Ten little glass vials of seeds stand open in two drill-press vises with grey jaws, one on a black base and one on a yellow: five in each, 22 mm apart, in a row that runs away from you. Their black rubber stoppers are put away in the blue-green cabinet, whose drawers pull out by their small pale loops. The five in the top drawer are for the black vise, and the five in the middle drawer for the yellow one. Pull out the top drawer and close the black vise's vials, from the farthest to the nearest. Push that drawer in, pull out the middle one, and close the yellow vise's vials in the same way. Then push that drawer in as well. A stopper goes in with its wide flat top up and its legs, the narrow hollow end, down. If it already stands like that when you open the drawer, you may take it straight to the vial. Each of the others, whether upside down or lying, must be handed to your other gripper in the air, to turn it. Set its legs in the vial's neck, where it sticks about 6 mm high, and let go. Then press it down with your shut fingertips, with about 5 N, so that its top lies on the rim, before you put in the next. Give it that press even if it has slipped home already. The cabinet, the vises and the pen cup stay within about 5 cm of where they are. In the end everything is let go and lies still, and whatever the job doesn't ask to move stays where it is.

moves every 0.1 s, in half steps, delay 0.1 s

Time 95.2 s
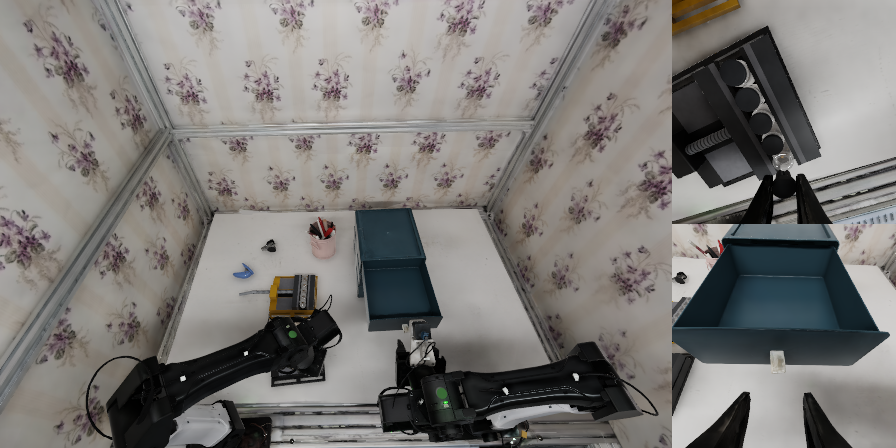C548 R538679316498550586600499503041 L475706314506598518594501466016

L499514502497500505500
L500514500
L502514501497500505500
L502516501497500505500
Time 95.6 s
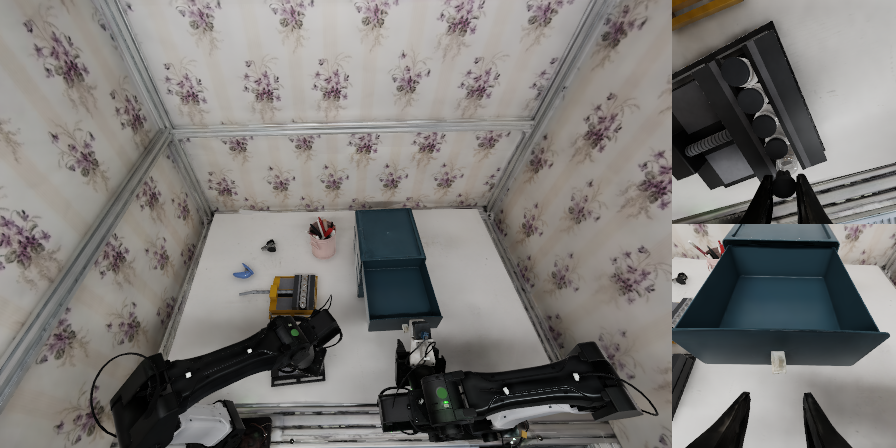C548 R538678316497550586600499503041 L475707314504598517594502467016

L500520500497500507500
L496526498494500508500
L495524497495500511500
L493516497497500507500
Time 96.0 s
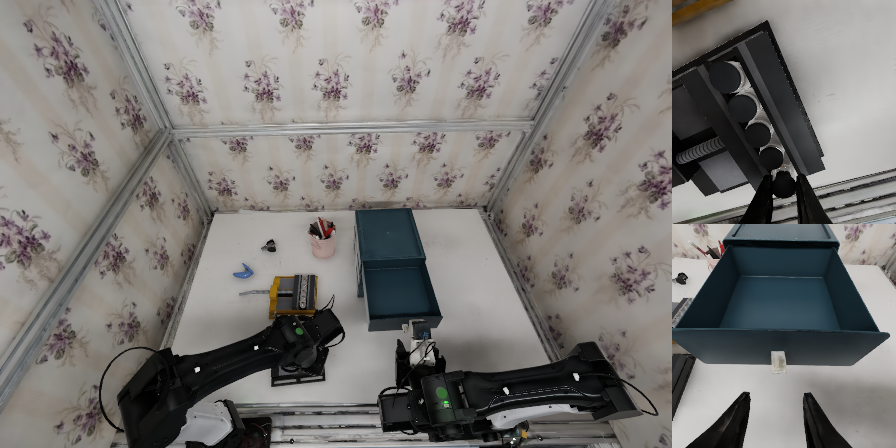C548 R538678316497550586600499503041 L476710315503599515594503467016

L493512497497500505500
L493510497497500505500
L493510497497500505500
L493510497497500505500
L493510497497500505500
L493510497497500505500
L493510497497500505500
L496506498498500504515
L502500501500500500515
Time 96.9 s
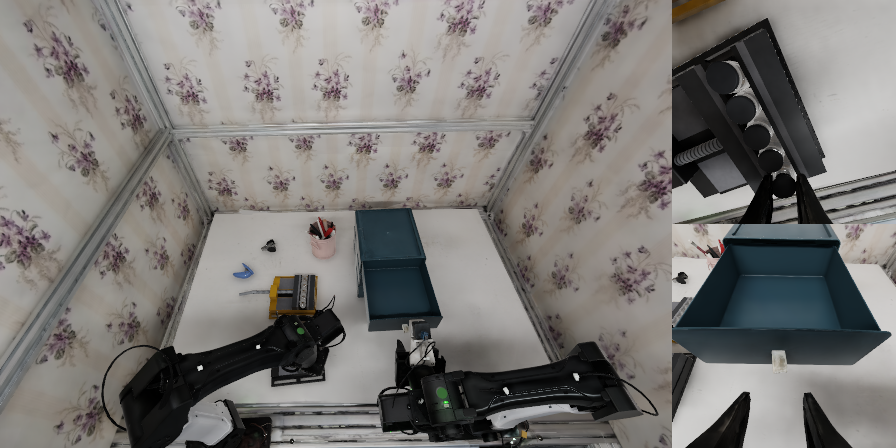C548 R538678316497551586600500503041 L476710315502599515594503467021

L504496502501500498509
L505488503504500495500
L508470506510500487500
L512452508514500480500
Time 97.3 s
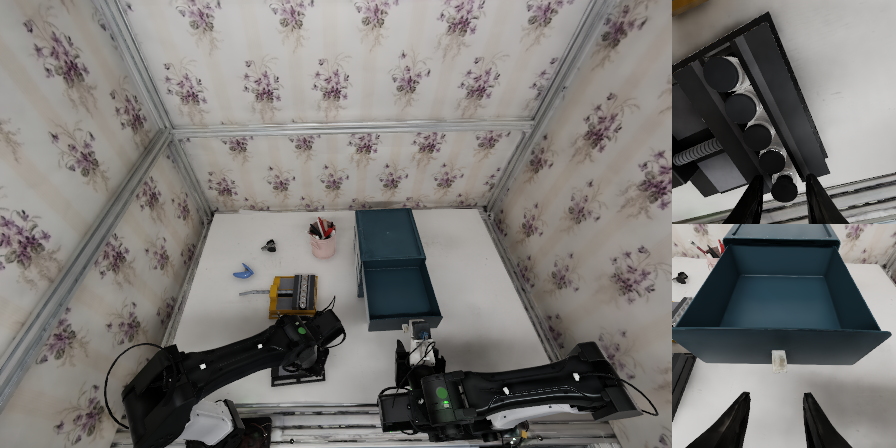C548 R538678316497551586600500503041 L476710314501599514594504467030

L513450510515500478500
L511458509513498482500
L507478508507498490470
L506490505504500495470
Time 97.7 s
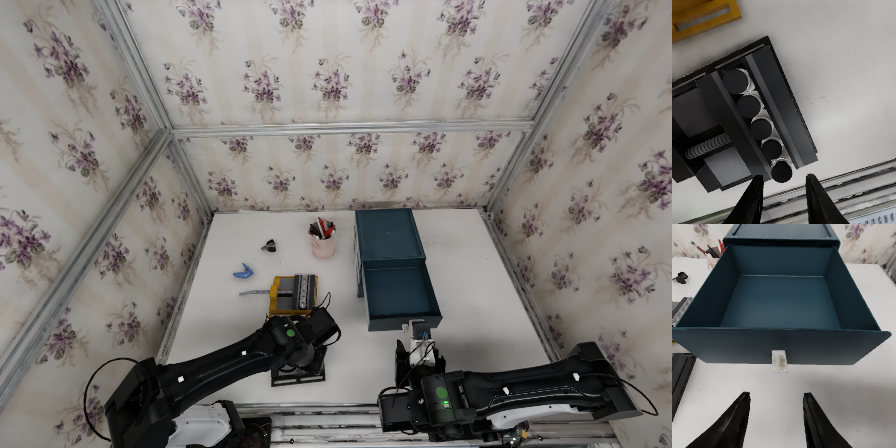C548 R538678316497551586600500503041 L476705315509598520594498467012

L505500503500500500489
L504510502498500504500
L502520501495500506500
L500524500494500508500
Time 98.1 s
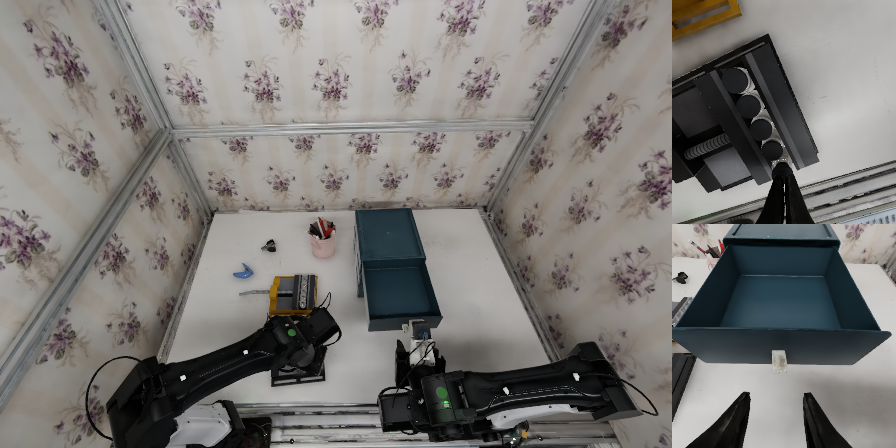C548 R538678316497551586600500503041 L476707315506598518594500467000

L500522500494500508500
L500522500494500508500
L493524492491500509500
L487524485492500507500
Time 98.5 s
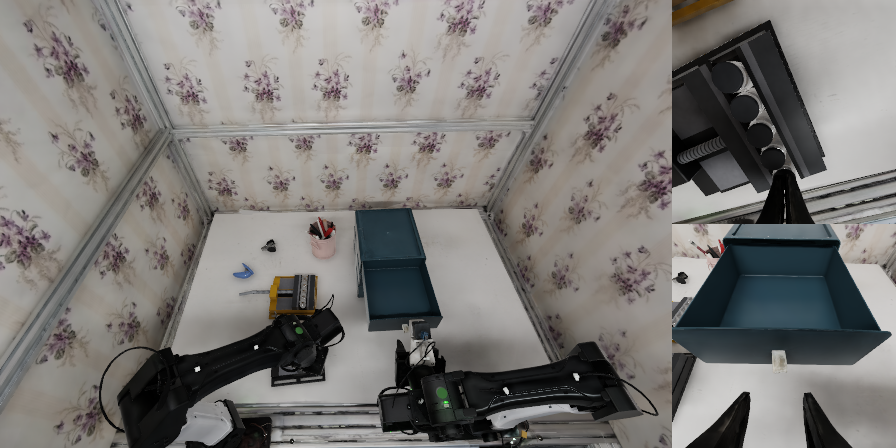C548 R538678316497551586600500503041 L476709315502599515594503467000

L487524485493500506500
L487524485493500506500
L489522486493500506500
L487522485493500506500
L487522485493500506500
L489522486493500506500
L489522486493500506500
L486522487492500507500
L492508490496500505500
L494492493
L495458496499500502500
L501426498501500498500
L518388524510504492514
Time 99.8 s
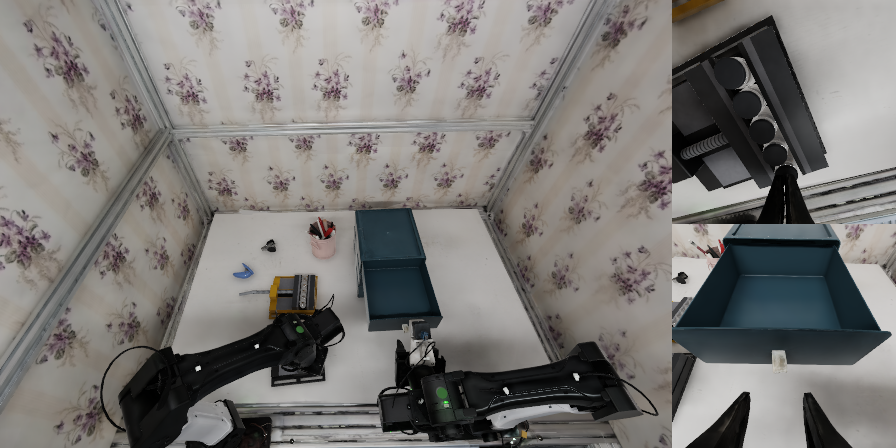C548 R538678316497551586600500503041 L475707314500599513594504467000

L535360549517510486508
L550364578524516482505
L557380597528524482500
L562404608530528487507
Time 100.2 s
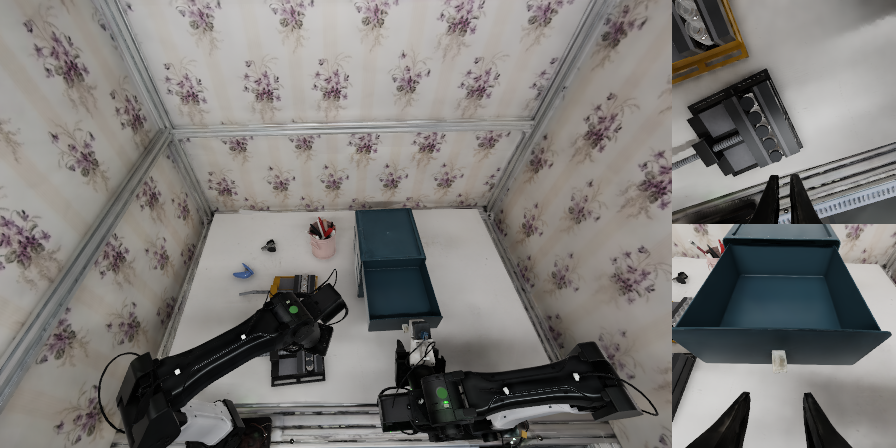C548 R538678316497551586600500503041 L483686325512597523593497464007

L571414614533532486507
L580412623536534484500
L587408631541536479500
L596412637542536475507
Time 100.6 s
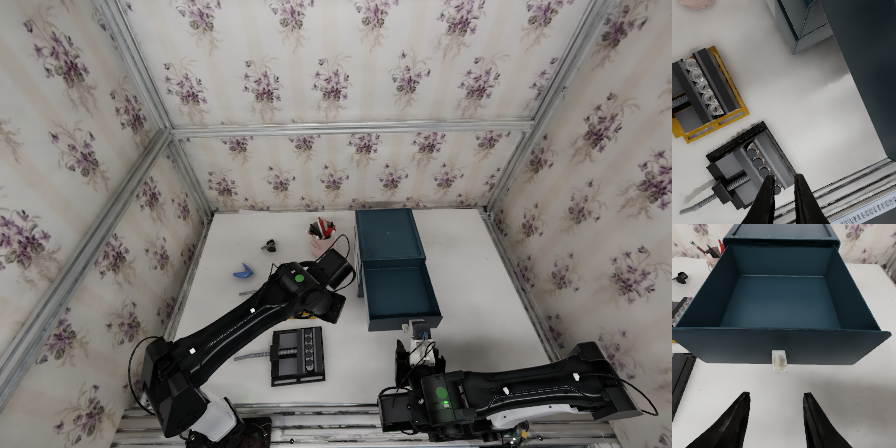C548 R538678316497551586600500503041 L492675343520592533588498453013

L603418640544538472507
L606426642545540470500
L610430643547540469500
L611432641547540469500
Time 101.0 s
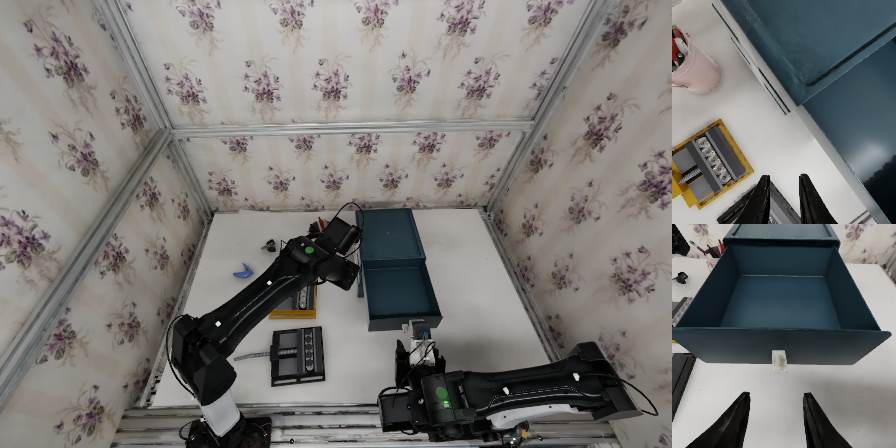C548 R538678316497551586600500503041 L505669364534584543580498441020

L612432640549538470500
L598446618541534473500
L584462596534528478500
L559476558525522485500
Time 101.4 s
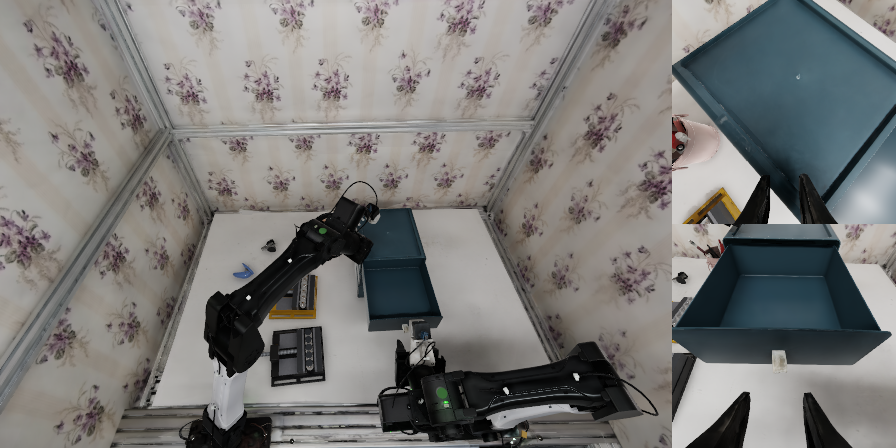C548 R538678316497551586600500503041 L517667383548573549572500430020

L543488535516516490500
R500502513 L530490521512510492500
R502504525 L525494518509508495500
R501506536 L518508513503506497500
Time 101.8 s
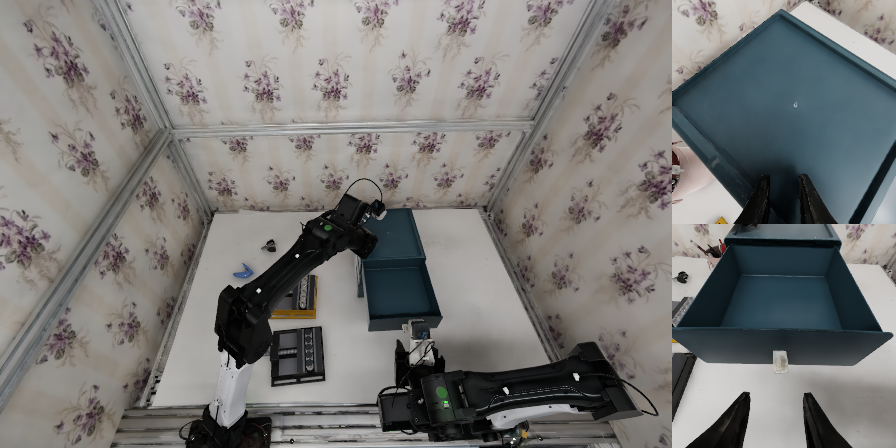C548 R538678317498551586600500503041 L521669385551571548569500427020

R503508541 L515524507499506502500
R499510535 L506558492487506509500
R496510529 L501592478476506518500
R490510535500494500500 L489634457462508529500
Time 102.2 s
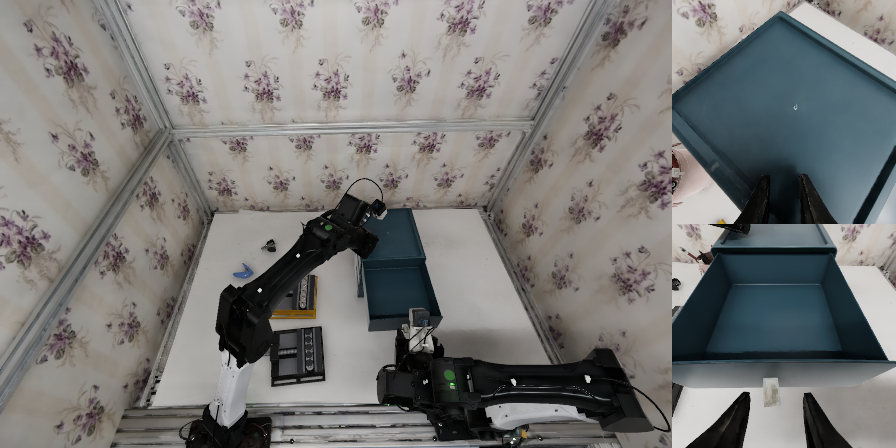C548 R539678323499550586600500501041 L521669386551571548568501427020

R491508544 L477678439447508539500
R490506566 L468710421436510548500
R486504582501494503500 L455744402424510555500
R485502605502492501500 L454742404427508554500
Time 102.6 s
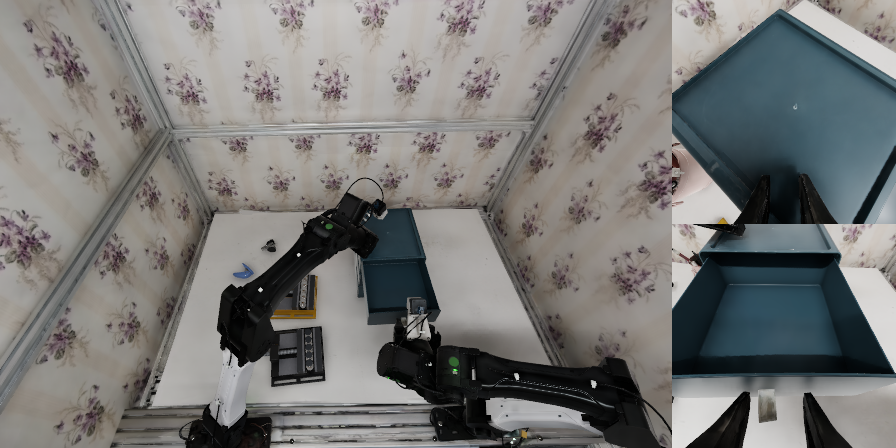C548 R540680333501552586600499499041 L521669386550572547568501427020

R477498617504490502500 L453734406427506552500
R471496625505486503500 L452734408427506552500
R471494625505486503500 L452734408427506552500
R471492610505486503500 L452734408427506552500
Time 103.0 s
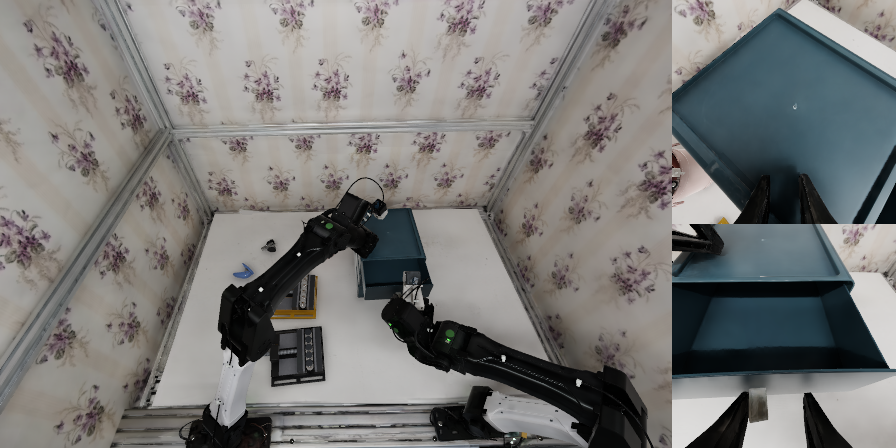C548 R540681351503553585600498498041 L521669386550572547568501426020

R470486598507486503500 L452732408427506552500
R470478579508488506500 L452732408427506552500
R470472565510490511500 L452732408428506551500
R472468555512492512500 L452732408428506551500
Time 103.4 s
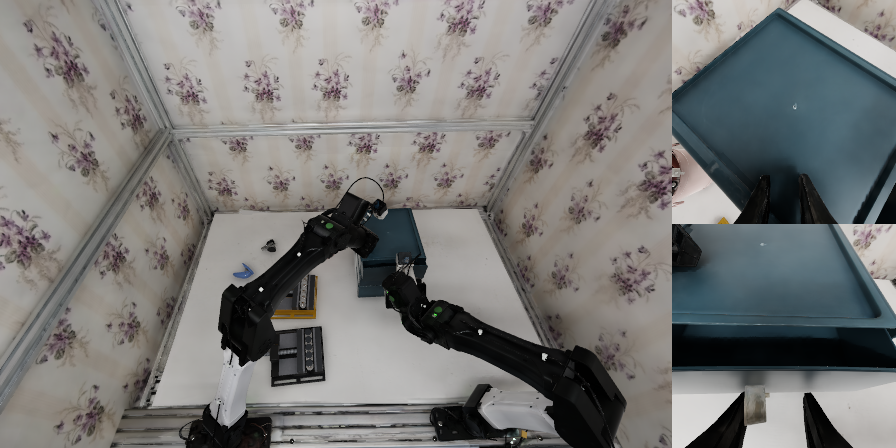C548 R540683363503555583600494501041 L521669386550573547568501426020

R473468549511492514500 L452734408427506552500
R475468546511494514500 L452734408427506552500
R476468542513494515500 L452734408428506551500
R477468540513494515500 L452734408428506551500
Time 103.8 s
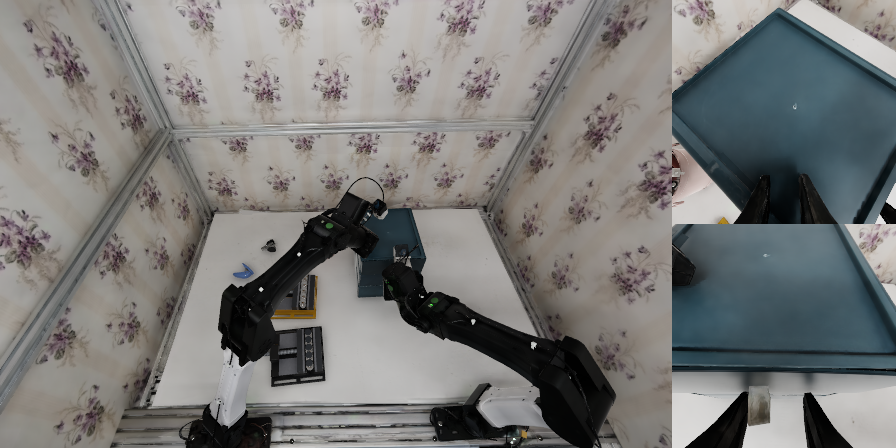C548 R539684367502556583600494502041 L521669386550572547568501426020

R479468541513496515500 L452734408427506552500
R480466539513496515500 L452734408427506552500
R479466536515498516500 L451734405427506552500
R481464518517498516500 L450734402426506552500
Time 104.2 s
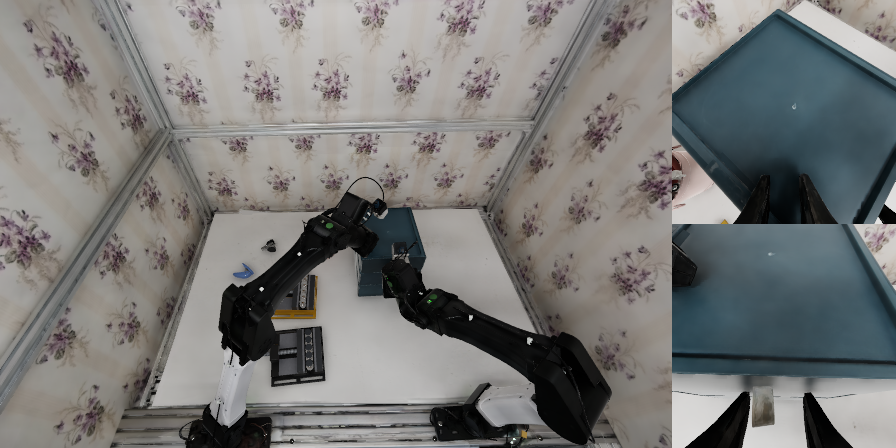C548 R539684369501557582600493504041 L521669387550572548568502426020

R481464502517498516500 L451734400426506552500
R484466473517498516500 L451734400426506552500
R488468444517500516500 L451734400426506552500
R493506424523500513500 L451734400426506552500
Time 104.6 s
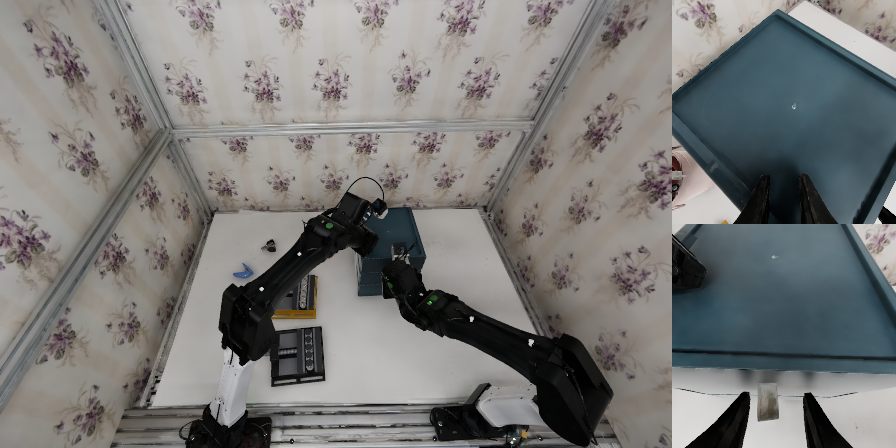C548 R537682365498554584600496506041 L521669387550572548568502426020

R500546423528504511500 L451734400426506552500
R507574452530508507500 L451734400426506552500
R504564486534510511500 L451734400426506552500
R496522514537510519500 L451734400426506552500
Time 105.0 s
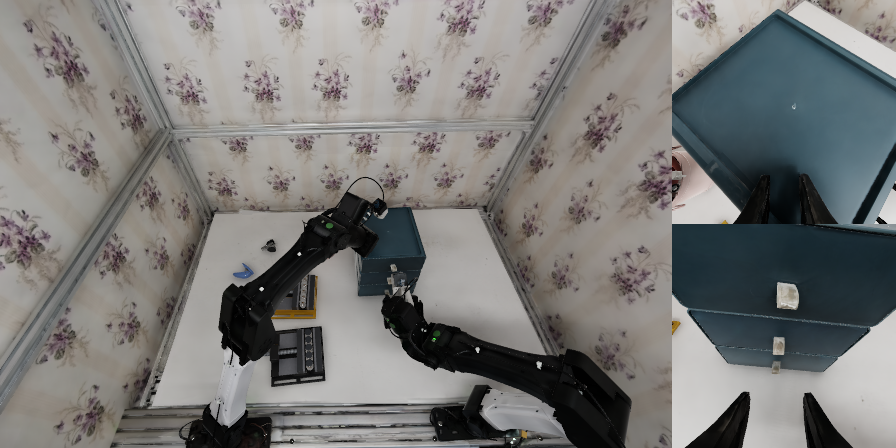C548 R538696353498549587599491507041 L521669387550572548568502426020

R490498517534508522500 L449734400426506552500
R486474516529504522500 L451734400426506552500
R488466512522502519500 L451734400426506552500
R494472508516502514500 L451734400425506553500
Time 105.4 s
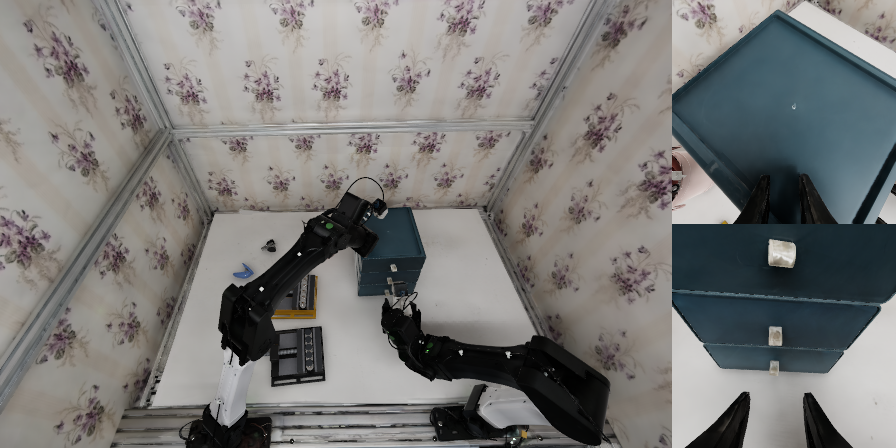C548 R537698355498540592600496504041 L521669387550572548568502426020

R497482503511502509500 L449734400425506553500
R499488502508502506500 L449734400425506553500
R500490500508500506500 L451734400425506553500
R500494500506500505500 L451734400425506553500
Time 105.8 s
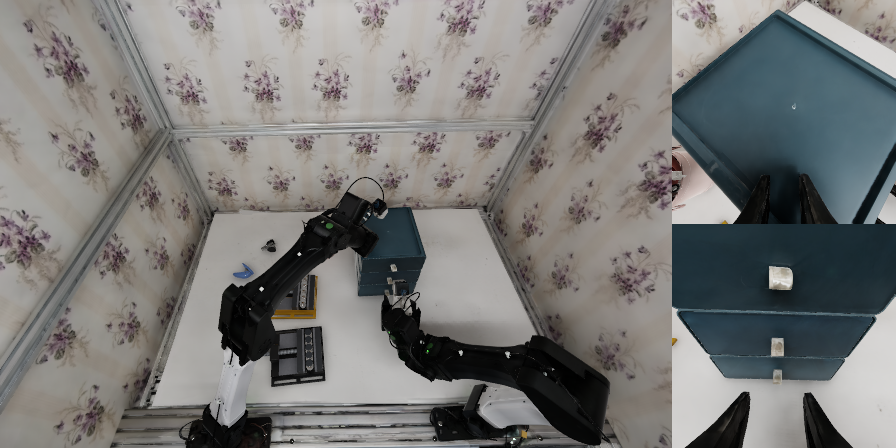C548 R537697355497537593600499503041 L521669387550572548568502426020

R498496499 L449734400425506553500
R497494501 L449734400426506552500
R497496501 L451734400426506552500
L451734400425506553500
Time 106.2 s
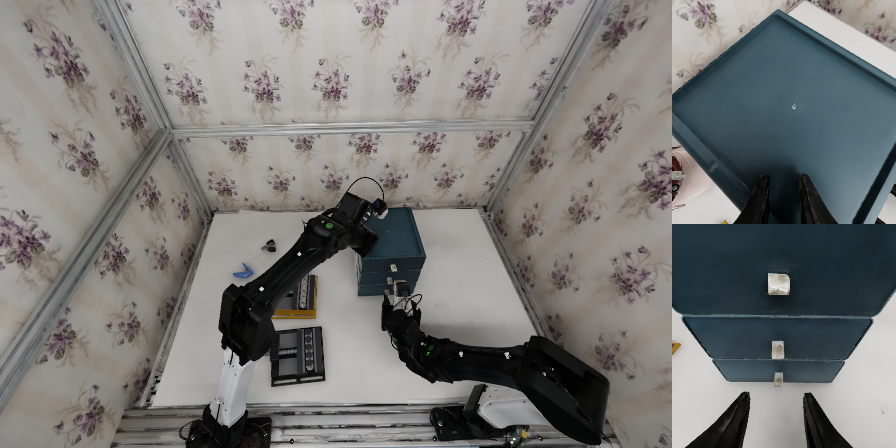C548 R537696355497535594600500503041 L521669387550572548568502426020

L451734400425506553500
L449734400425506553500
R500504509 L446732411429504553500
R501506518 L443730423434500553500
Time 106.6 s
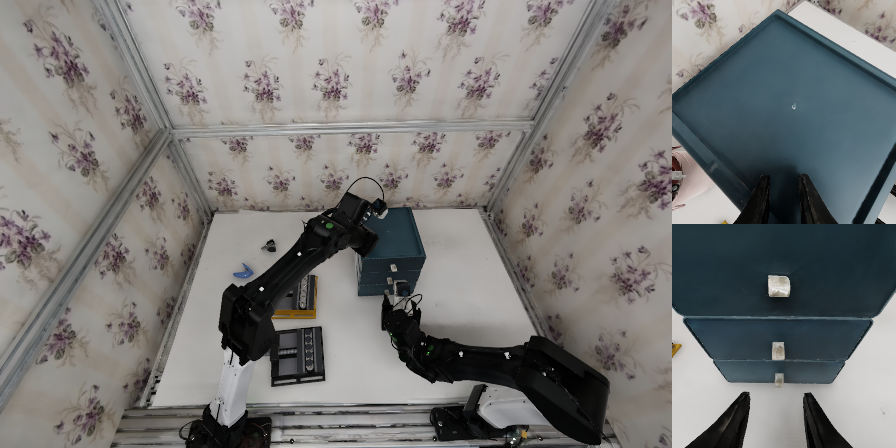C548 R537696355497534594600500503041 L521669387550572548568502426020

R498508532498500499492 L443730423434502553500
R495504544500498500492 L444730421432502552500
R488496554 L446730420432502552500
R481486560502494505500 L449730419432502552500
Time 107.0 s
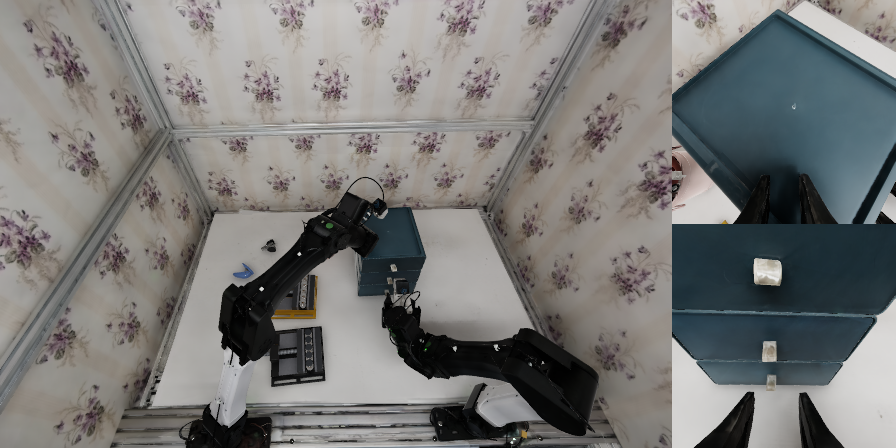C548 R539700360500536593600496501034 L521669387550572548568502426020

R477482555503494508500 L449730419432502552500
R477482549503494508500 L449730419432502552500
R480486535501492507500 L449730419432502552500
R485490528502494505500 L449730419432502552500
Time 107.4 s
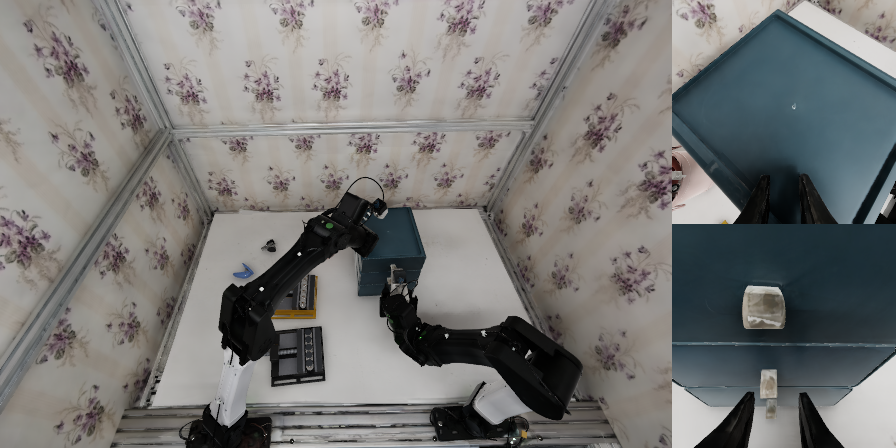C548 R538699366500536593600497501034 L521669387550572548568502426020

R486490520502494505473 L449730419432502552500
R486492516500494504473 L449730419432502552500
R488490512500496504488 L447730418432502552500
R494490513501498503495 L447730418432502552500
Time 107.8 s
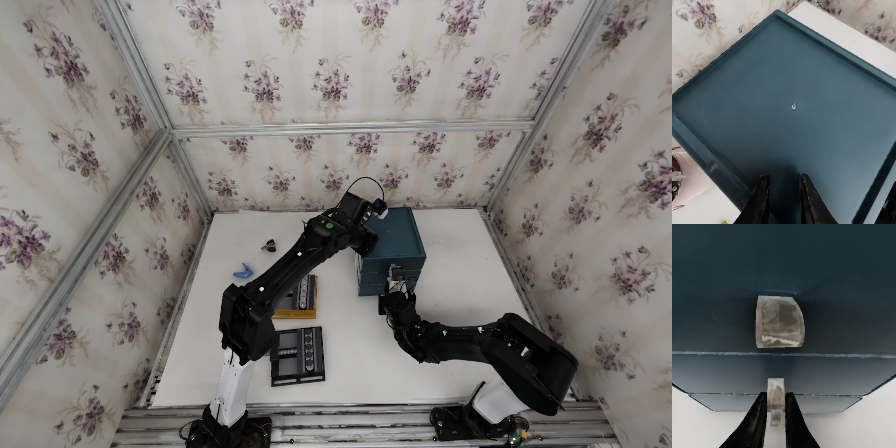C548 R536699367498536593600498503013 L521669387551572548568502426020

R494490513501498503495 L447730418432502552500
R494490513501498503495 L447730418432502552500
R494490513 L447730418432502552500
R494490513 L447730418432502552500
R496490500 L447730418432502552500
R495490487 L447730418432502552500
R497490474 L447730418432502552500
R501492461 L447730418432502552500
R501492445 L447730418432502552500
R502492439 L447730418432502552500
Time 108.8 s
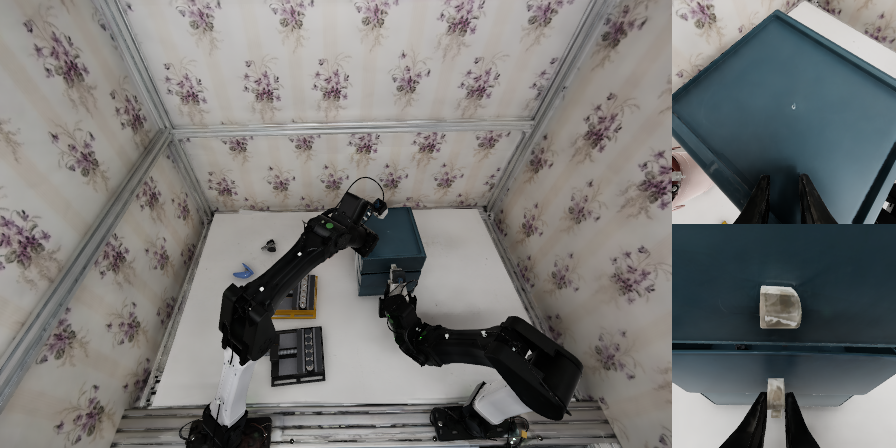C548 R537699363497536593600498504013 L521669387551572548568502426020

R502492435 L447730418432502552500
R502492435 L447730418432502552500
R503492422 L447730418432502552500
R503492413 L447730418432502552500
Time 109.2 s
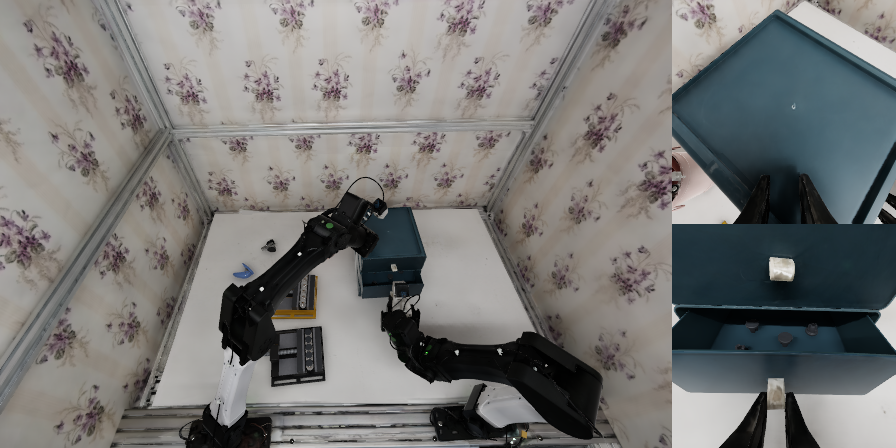C548 R537699353497536593600498504013 L521669387551572548568502426020

R504492401 L447730418432502552500
R504492396 L447730418432502552500
R504492401 L447730418432502552500
R509492409500504504490 L450730417432502552500
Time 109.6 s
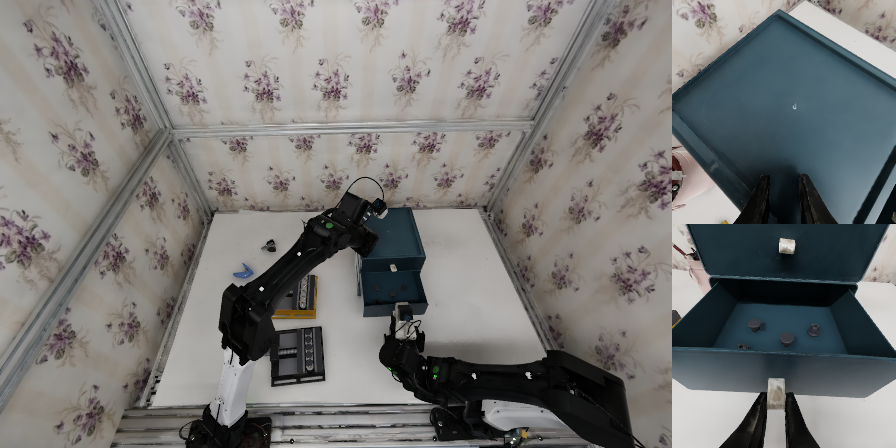C548 R537699336495535594600497506013 L521669387550572548568502426020

R510490430500506504490 L450730417432502552500
R510490445499506506490 L450730417432502552500
R510490463500506504490 L449730419432502552500
R509490476500506504490 L447730418432502552500
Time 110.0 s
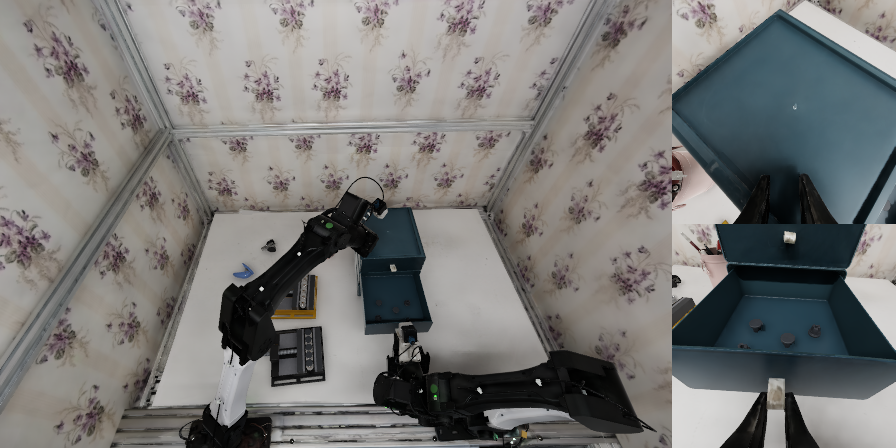C548 R537698326495535593600497506013 L521669387550572548568502426020

R509490486500506504490 L464682439448502540500
R509490495501506503490 L481636460463502527500
R507490499503506503520 L495586478480502515500
R506490501503506503520 L507538494494502504500
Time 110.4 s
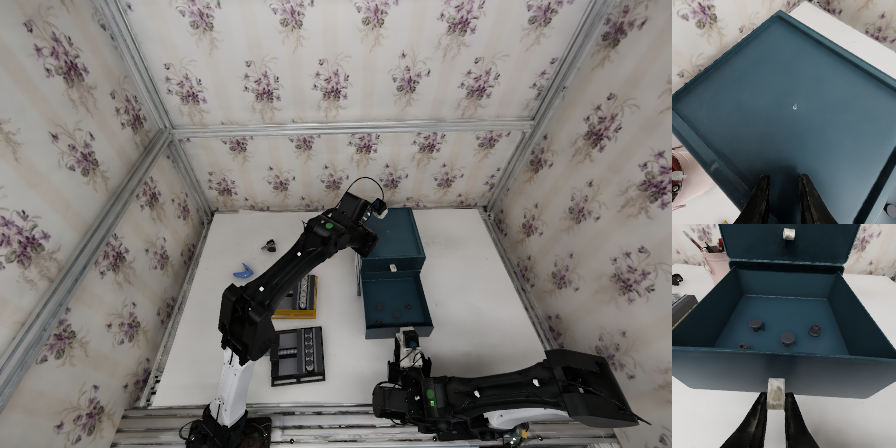C548 R537698325495536593600499506015 L521669387551571548568502426020

R506480496503504503516 L510500498502502496500
R510470493 L513460501511502490500
R510448487500500496500 L501444487512502488500
R513430482498498495500 L491426472515500487500
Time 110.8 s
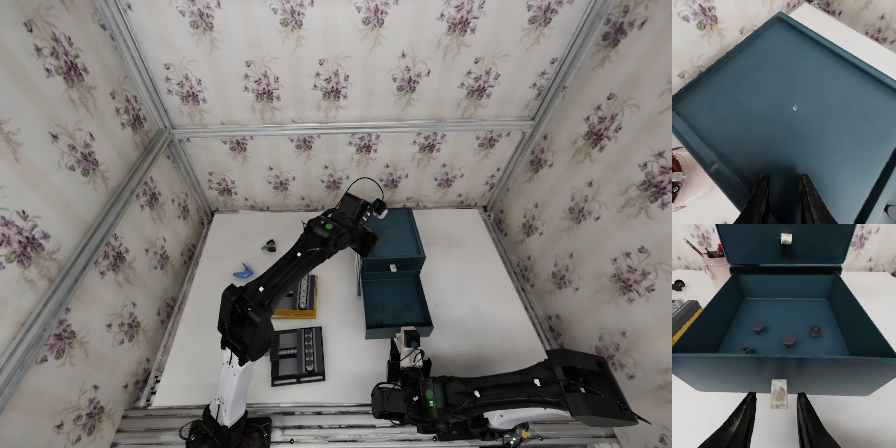C548 R536695324495537593600502505031 L521669387551571549568502426020

R513424491475486486500 L462430434512492488512
R518434499453472478500 L440434406511486490512
R520454509433460469500 L423448385508482493518
R512474508423446462500 L425454386510478492512
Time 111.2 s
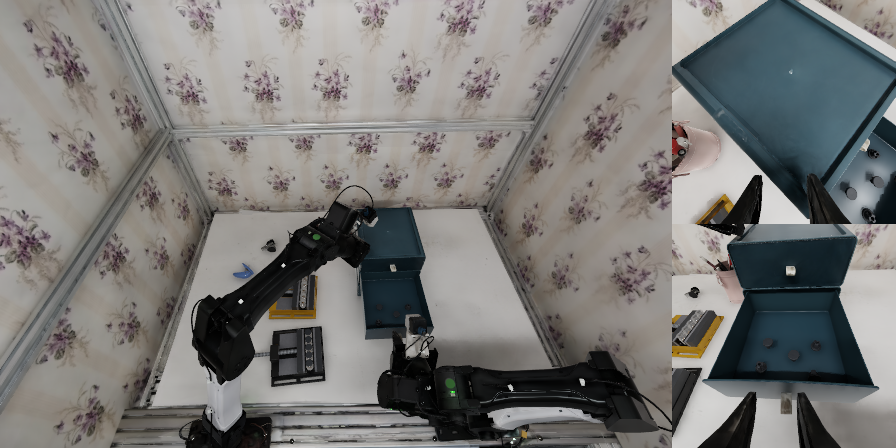C548 R538680325489550586599508508031 L509668373547573550572501431037

R495500497424438459500 L432458389511478490517
R485512484426434464500 L430464393510476492512
R481520474438438472500 L427466396509476491512
R485516471449448481500 L423472394507474494506
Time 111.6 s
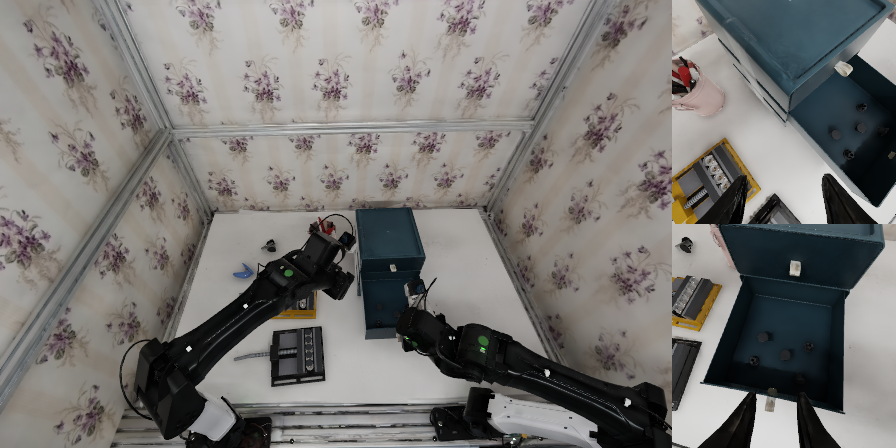C548 R539676330485576563597498525031 L496667352541574553578501438057

R488514468465462490500 L428480403504476495500
R491508472478474496500 L436486415503478497500
R493506477487482499500 L451488440503480497500
R497504483491488500500 L461492456503484497500
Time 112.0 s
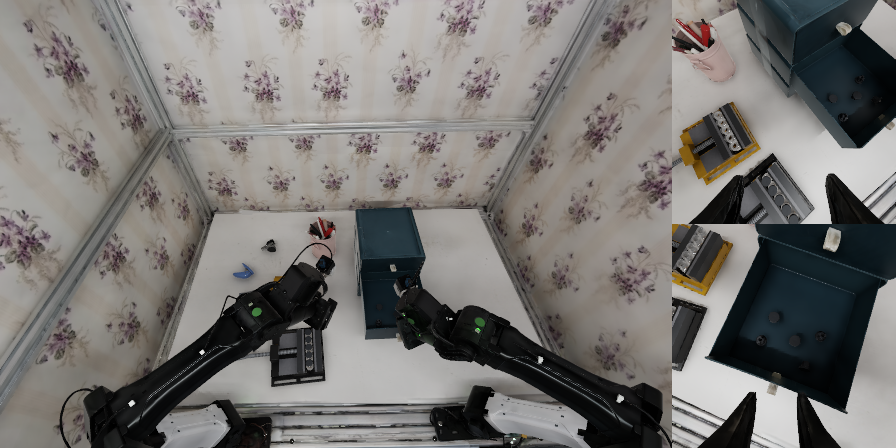C548 R538678327481584551593498538031 L485667337535575556584501446060

R497502488494492499500 L480488477503488497500
R498500490496494500500 L491486491504492495500
R499500493 L502482501507496494500
R499498497 L505478503508498493500
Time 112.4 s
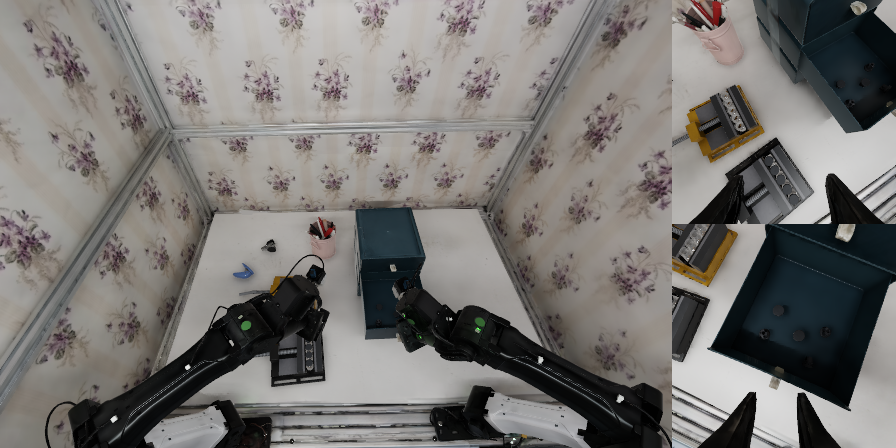C548 R537678326480585548591498541031 L481668333532576557586502450060

L507478503510500493500
R500496500 L507478503510500493500
L507478503508500493500
L507482503507500494500
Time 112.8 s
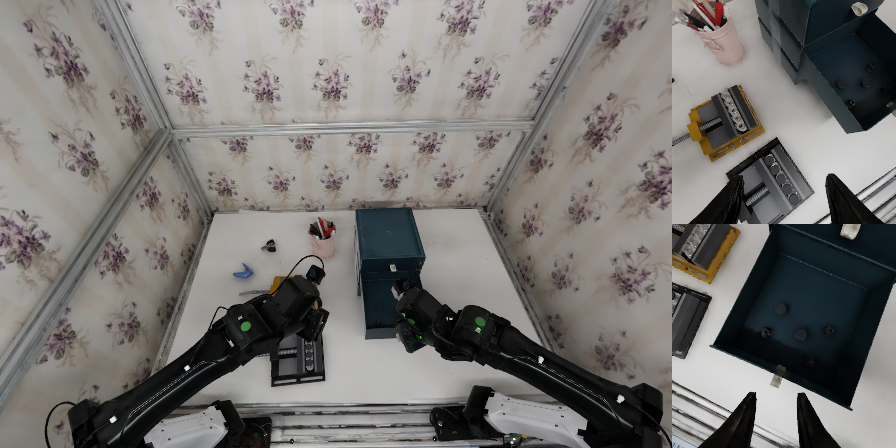C548 R537678326479586547591499541031 L481667333532575558587502450060

L506486505504500495500
L505490503
L504492502
L504494502
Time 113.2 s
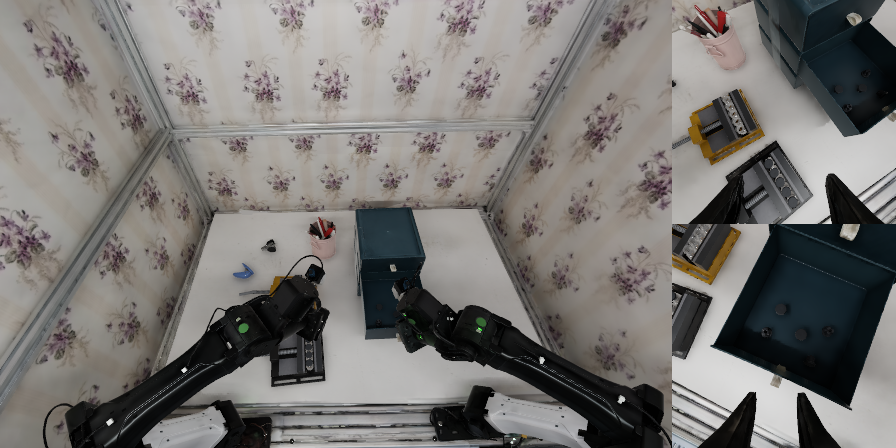C548 R537678326479585548591499541031 L482666334533574559587502450060

L502494501
L502496501
L502496501
L502496501
L502496501
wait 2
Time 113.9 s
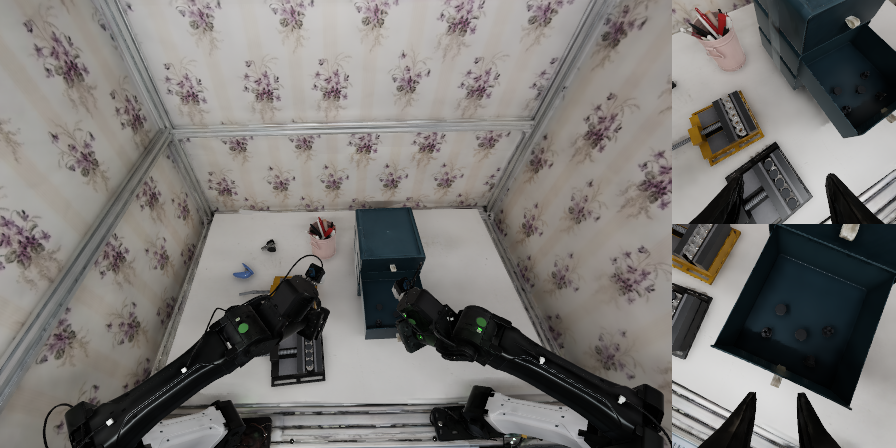C548 R537678326479585548591499541031 L482666334533573560587501450060

hold
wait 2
R514500502500502500500 L512504503498496499500
R528498502498504499500 L524508509496492500500
R555500501496508498500 L548516520491484500494
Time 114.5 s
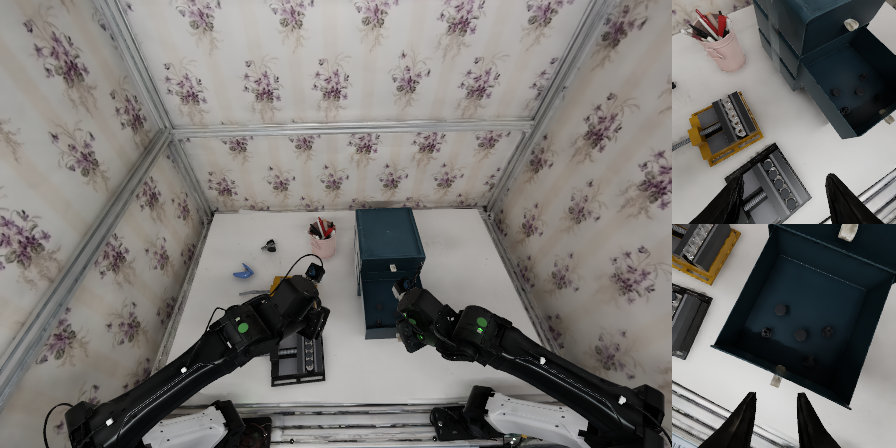C548 R539677326479585549592500540031 L484665334533573559587500451060

R576504498495508497500 L564524529488474501494
R603508492491508496509 L585532539484464501490
R619516486485508493509 L598536545481454502494
R619524480482504492500 L604538548479448503491
